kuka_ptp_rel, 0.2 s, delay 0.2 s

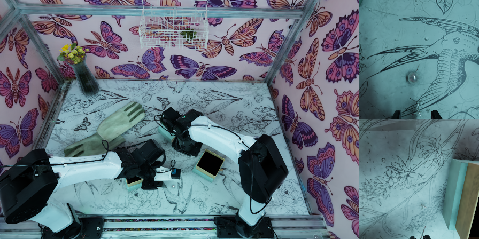R joints 42 102 77 -64 10 68, 263 -107 102, 13 -11 -99, -43 -90 4, 9. L joints -54 94 49 -22 20 39, 154 -11 51, -7 -50 -86, -99 13 0, 28. Camera -93 -48 851, 56 -3 -83, -1 -100 3

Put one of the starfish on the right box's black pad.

R: PTP_REL {A1 -2.57, A2 -5.72, A3 -4.53, A4 -1.19, A5 -0.97, A6 -1.03}
R: GRIP(4.4)
L: PTP_REL {A1 -0.09, A2 2.51, A3 1.15, A4 0.48, A5 1.04, A6 2.62}
L: GRIP(28.8)
